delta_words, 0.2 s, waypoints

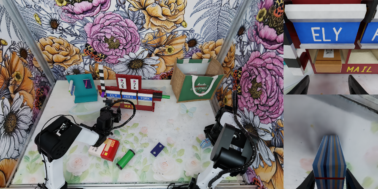R 380 849 393, 0 100 1, 32 1 -95, 47. L -162 795 576, 11 23 97, 99 0 -11, 66. Camera 885, 1 76 65, 100 -1 0

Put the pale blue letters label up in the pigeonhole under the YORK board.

R down 5 tipaway 0 open 1 L right 0 tipaway 0 close 1
